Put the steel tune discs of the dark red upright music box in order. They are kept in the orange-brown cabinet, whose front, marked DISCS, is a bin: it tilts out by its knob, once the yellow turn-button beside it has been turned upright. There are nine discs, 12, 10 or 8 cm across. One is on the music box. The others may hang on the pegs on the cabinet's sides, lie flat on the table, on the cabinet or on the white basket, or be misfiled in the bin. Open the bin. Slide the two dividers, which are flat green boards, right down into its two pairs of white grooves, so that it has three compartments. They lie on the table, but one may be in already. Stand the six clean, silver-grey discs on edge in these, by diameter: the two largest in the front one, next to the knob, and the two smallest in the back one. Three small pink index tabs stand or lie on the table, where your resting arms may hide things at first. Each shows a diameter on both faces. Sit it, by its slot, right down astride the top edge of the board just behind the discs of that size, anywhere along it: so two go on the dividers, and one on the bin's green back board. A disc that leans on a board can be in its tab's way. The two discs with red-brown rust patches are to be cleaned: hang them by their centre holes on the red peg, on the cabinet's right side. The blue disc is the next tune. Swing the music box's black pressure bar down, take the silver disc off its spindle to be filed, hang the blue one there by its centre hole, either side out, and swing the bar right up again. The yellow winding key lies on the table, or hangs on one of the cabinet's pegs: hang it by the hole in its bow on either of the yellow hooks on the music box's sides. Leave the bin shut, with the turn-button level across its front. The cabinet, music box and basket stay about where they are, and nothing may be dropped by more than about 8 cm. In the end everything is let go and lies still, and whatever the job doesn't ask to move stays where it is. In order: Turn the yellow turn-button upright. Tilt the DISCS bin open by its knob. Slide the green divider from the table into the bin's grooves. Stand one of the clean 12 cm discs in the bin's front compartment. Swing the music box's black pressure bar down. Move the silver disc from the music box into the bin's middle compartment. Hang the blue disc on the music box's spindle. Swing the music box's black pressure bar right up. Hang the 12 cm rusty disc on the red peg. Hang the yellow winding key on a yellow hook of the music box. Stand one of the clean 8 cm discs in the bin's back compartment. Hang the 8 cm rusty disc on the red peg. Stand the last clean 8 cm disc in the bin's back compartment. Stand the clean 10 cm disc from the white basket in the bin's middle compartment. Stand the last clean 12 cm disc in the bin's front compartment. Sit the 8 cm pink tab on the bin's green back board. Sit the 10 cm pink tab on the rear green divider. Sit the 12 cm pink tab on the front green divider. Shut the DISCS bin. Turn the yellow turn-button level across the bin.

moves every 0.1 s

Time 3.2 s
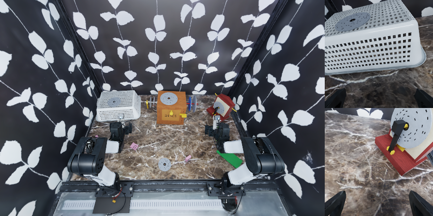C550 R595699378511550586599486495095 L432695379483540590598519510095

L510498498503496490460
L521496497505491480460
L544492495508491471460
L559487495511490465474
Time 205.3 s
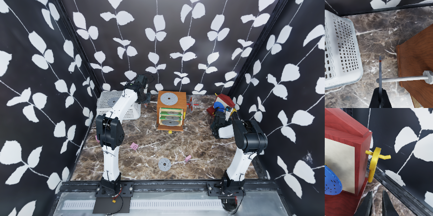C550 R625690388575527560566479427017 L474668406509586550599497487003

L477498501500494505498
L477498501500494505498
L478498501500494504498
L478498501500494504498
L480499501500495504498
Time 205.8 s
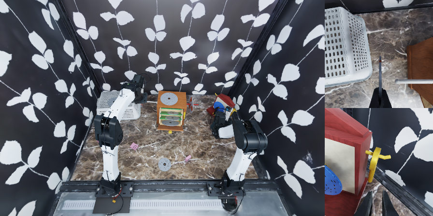C550 R625690388575527560566479427017 L463669407500587550600503496003

L504496499
L528493497502507496498
L532493497502508495498
L523494499501506495498
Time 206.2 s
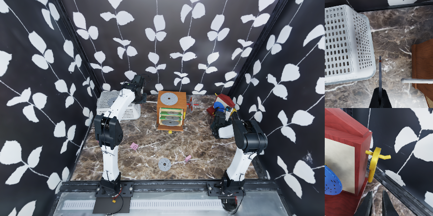C550 R625690388575527560566479427017 L466670406499587549600504494003

L509494502502502496498
L502493503502501497498
L499493504
L498493504
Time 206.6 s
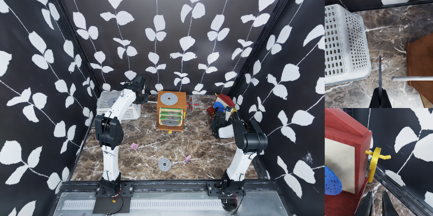C550 R625690388575527560566479427017 L468670406502587549600502492003

L498493504
L498494503
L499495502
L499496501
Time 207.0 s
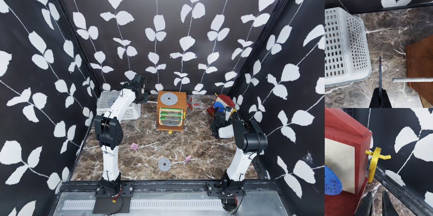C550 R625690388575527560566479427017 L468668406503586550600501492003

L499498501
hold
hold
hold
hold
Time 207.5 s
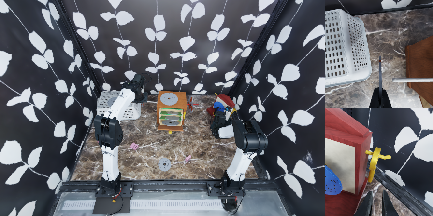C550 R625690388575527560566479427017 L467668407503586551600501492003

R488503495494493501513 L500503483492494497498
R476506491488485501513 L499506467485488493498
R456500478483475502508 L500504449477482489498
R442488470482467502500 L502502436471478487498
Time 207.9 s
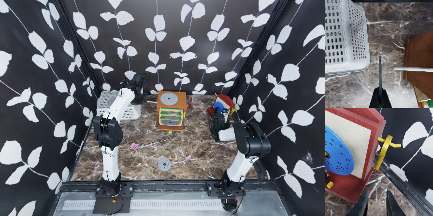C550 R620692385568534565573474437029 L467668402503589545600497500003

R434480464482463503500 L504498426468475484498
R432481463481461503500 L505497419465473483498
R431489460478461502500 L508500417462473480498
R431496457476460501500 L511502420461474478498
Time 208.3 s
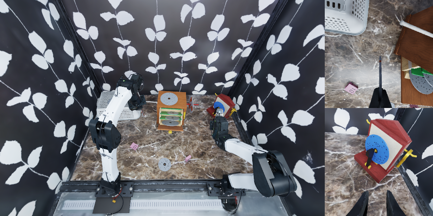C550 R596678375534543584593473476029 L469663382514597520594480528003

R432500454475460500500 L514507427459475476498
R433498453475460500500 L518511431457476474498
R432491455477460500500 L526513438457476473498
R432484455479460501500 L533511443457475472498
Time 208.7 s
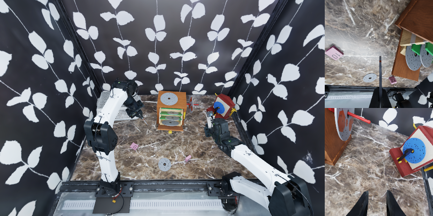C550 R574673364500558582594473519029 L473665366537593495578472555003

R433483453480460501500 L547505452458474471498
R435484451480460501500 L557500460458473472498
R436483450480460501500 L568496467459473473498
R436482449480460501500 L575496468460475475498
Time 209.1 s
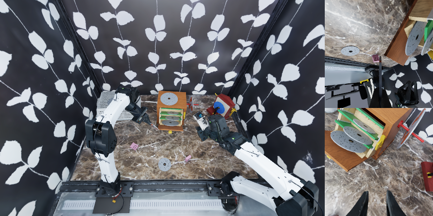C550 R552665353469569566579481558029 L488667356563575479554477581003

R437482450481460501500 L570496468463479478498
R438482450481460501500 L560495471466482481498
R445482454483464501500 L542496478473487486498
R450481458485467501500 L530498482478490490498
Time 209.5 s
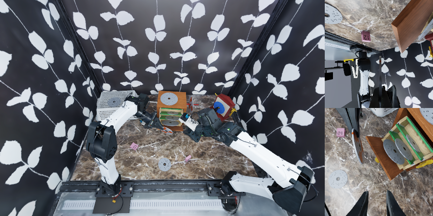C550 R532658342448576538552493585029 L505666349578558475539488592003

R463485465489474501500 L518500487483494494498
R473488472491480501500 L510501488486497497498
R487493479494487500500 L505502490488498499498
R495495485496492500500 L503504488489500500498
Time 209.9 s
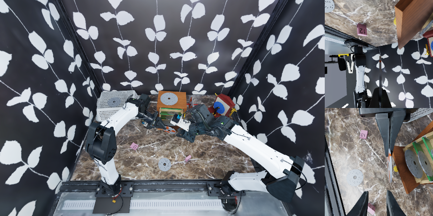C550 R523655337442578523536499593029 L508665349581554476534491594003

R500496488497495500500 L503505487489500500498
R501496490498497500500 L503505487489500500498
R501495491498497501500 L502505488490501500498
R500494492498497501500 L501505491493501500498
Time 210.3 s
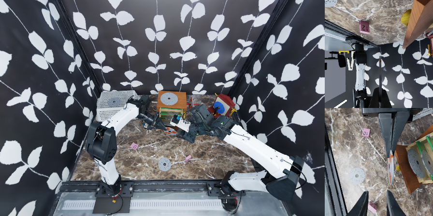C550 R523656335442579521534501594029 L508665347581552473534496594003

R500494494 L500504494495500501498
R500495496 L499505497496500501498
R501498497 L499504498
R501500498 L500503500
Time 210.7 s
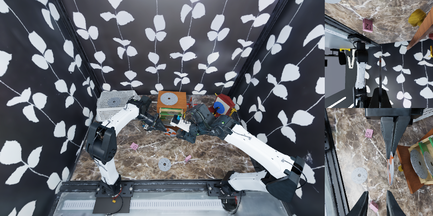C550 R522654334441579519533502595029 L508666346581551471534499594003

L500503501
L500503502
L500503501
L500502501
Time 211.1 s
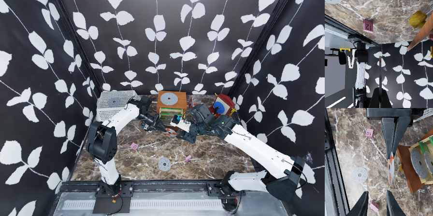C550 R522654334441579518532502595029 L508666346581551470534500594003

hold
hold
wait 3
R499502506501500500500
R497503512502499500500
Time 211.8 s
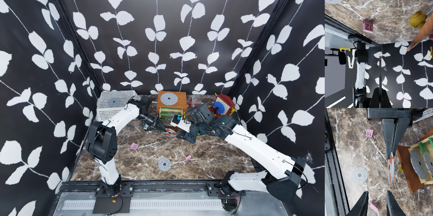C550 R523654334441578519532502595029 L508666346581551470534500594003

R496506522
R493510529501500500500
R490513529
R487512523
